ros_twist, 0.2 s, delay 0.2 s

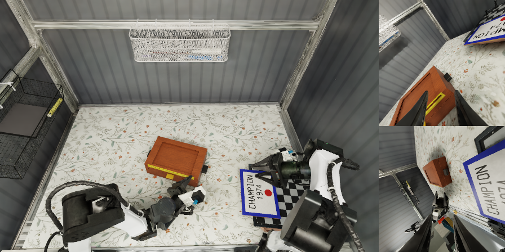R 234 -285 200, 30 78 -56, -48 -38 -79, 40. L 236 -67 105, 79 -59 -14, -53 -57 -63, 50. Camera -122 -49 882, 63 -1 -77, -2 -100 0

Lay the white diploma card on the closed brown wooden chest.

right_twist: {linear: {x: 0.004, y: 0.039, z: 0.023}, angular: {x: 0.33, y: -0.02, z: -0.18}}
right_gripper: {position: 0.040}
left_twist: {linear: {x: -0.023, y: -0.090, z: 0.001}, angular: {x: 0.31, y: -0.53, z: -0.41}}
left_gripper: {position: 0.050}
